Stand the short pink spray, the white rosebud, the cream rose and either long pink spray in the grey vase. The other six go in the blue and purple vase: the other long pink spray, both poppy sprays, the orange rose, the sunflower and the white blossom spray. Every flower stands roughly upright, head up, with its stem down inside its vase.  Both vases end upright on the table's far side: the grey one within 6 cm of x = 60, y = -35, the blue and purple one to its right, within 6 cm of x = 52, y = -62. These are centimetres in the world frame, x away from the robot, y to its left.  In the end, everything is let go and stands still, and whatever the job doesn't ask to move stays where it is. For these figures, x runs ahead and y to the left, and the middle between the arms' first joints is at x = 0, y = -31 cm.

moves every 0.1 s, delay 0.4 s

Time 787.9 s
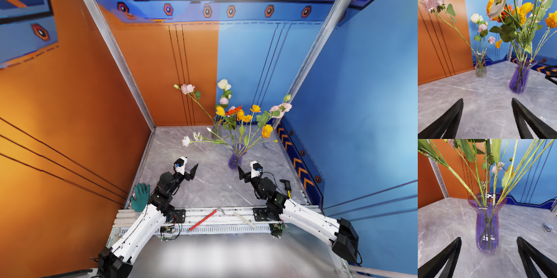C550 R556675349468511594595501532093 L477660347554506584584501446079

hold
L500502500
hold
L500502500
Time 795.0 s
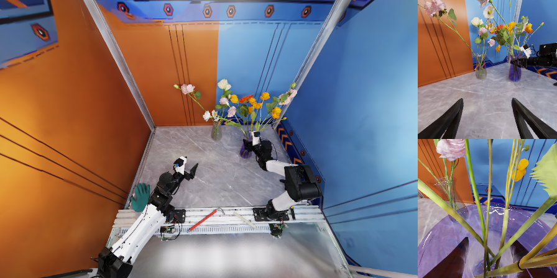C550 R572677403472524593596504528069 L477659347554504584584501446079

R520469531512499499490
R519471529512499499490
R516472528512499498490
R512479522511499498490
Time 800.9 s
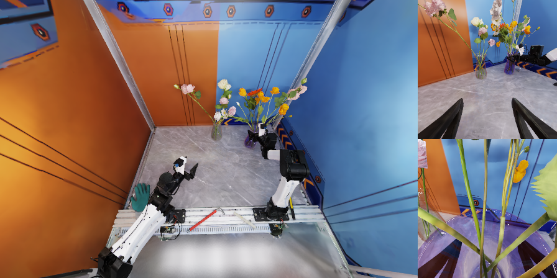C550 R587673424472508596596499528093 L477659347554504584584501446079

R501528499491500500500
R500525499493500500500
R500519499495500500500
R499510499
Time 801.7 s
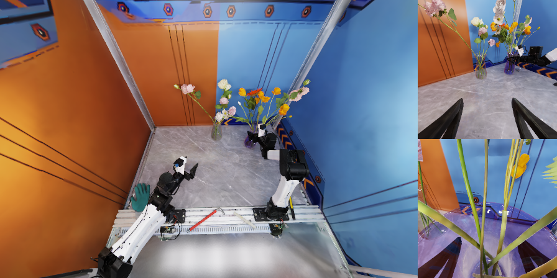C550 R587678424472513595596501528093 L477659347554504584584501446079

R500495500
R500495500
R501495500
R501496500
R500497500
R499498500
hold
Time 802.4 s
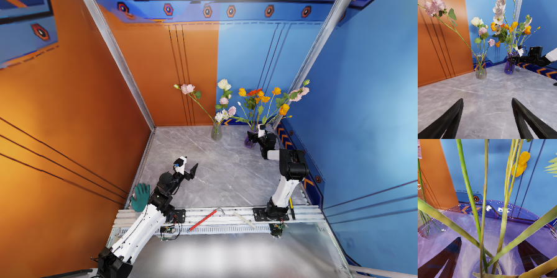C550 R587679424472513595596500528093 L477659347554504584584501446079

hold
R499499498
R498499496
R500499490
R502496485
R506491474
R508484465503500500500
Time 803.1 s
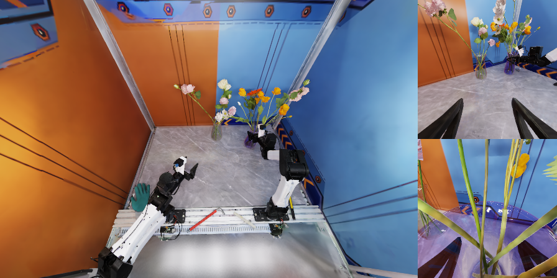C550 R587678424472513595596500528093 L477659347554504584584501446079

R512481459504499500500
R512482458505499500500
R510485458504498500500
R504489471503498499500
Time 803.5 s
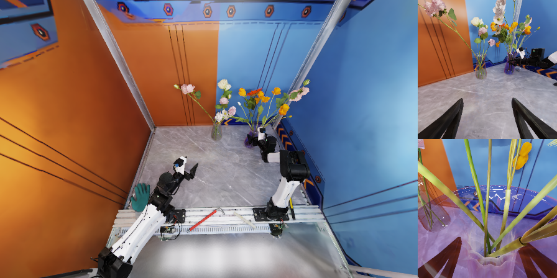C550 R587683417472516595596502528093 L477659347554504584584501446079

R504488471503498499500
R506489468503498499500
R508492461503498500500
R506491470503498500500
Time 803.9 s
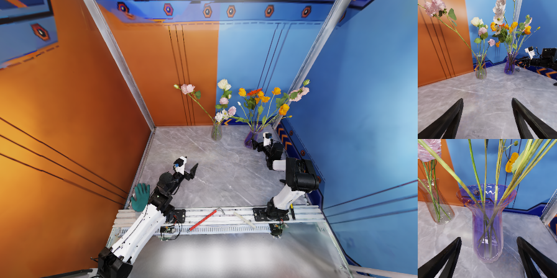C550 R592680404473515595596502527093 L477659347554504584584501446079

R505477469503497500500
R505463464502497500500
R504468470
R499486482498497500500
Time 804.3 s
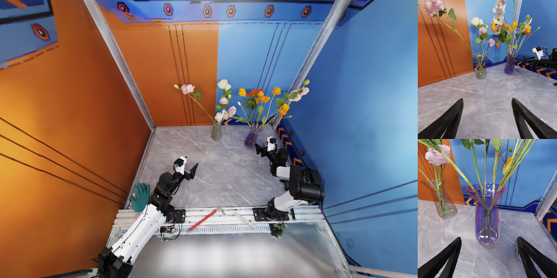C550 R596679393474514595596501526093 L477659347554504584584501446079

R495513495492497502500
R496520500491498503500
R498514500494498502500
R498510500495498502500
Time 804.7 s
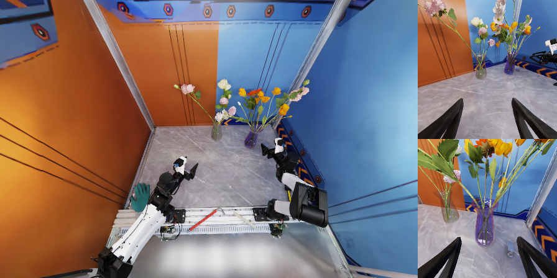C550 R599665383474505597597496526093 L477659347554504584584501446079

R498507500496499501500
R499503500
hold
R500496501
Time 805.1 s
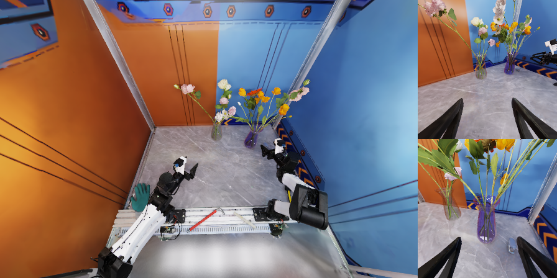C550 R598668383473510596596499528093 L477659347554504584584501446079

R500496501
R500495501
R500495501
R500495501
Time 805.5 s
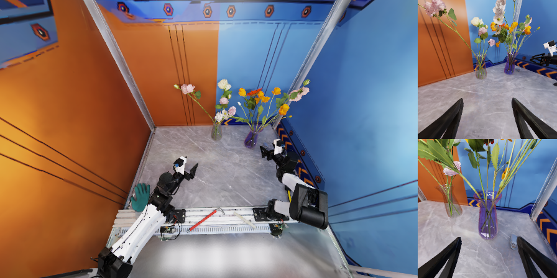C550 R598671382472514595596501528093 L477659347554504584584501446079

R500495501
R501495501
R501495501
R501496500
R501496500
R500497500
R500498500
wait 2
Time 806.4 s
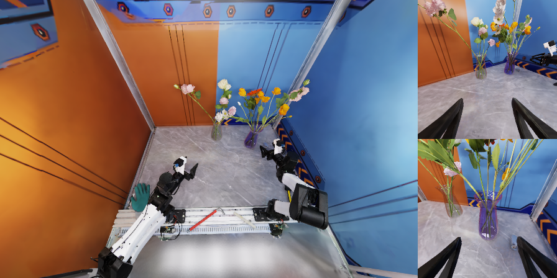C550 R598670383472513595596501529093 L477659347554504584584501446079

hold
hold
hold
hold
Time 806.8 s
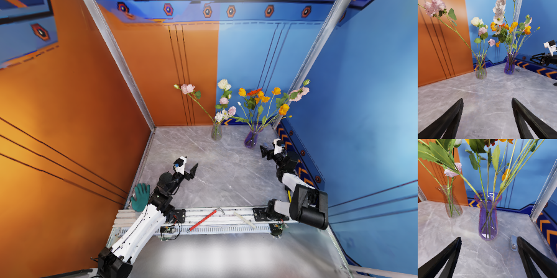C550 R598670383472513595596500529093 L477659347554504584584501446079

hold
hold
hold
hold
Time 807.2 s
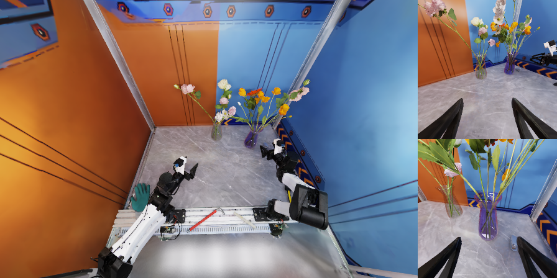C550 R598670383472513595596500529093 L477659347554504584584501446079

hold
hold
hold
hold
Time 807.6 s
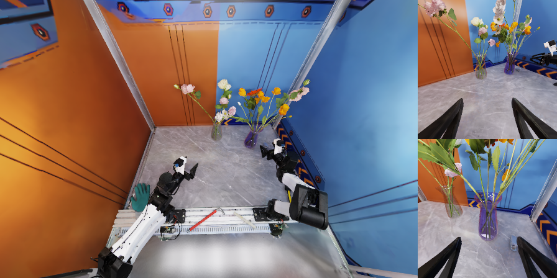C550 R598670383472513595596500529093 L477659347554504584584501446079

done
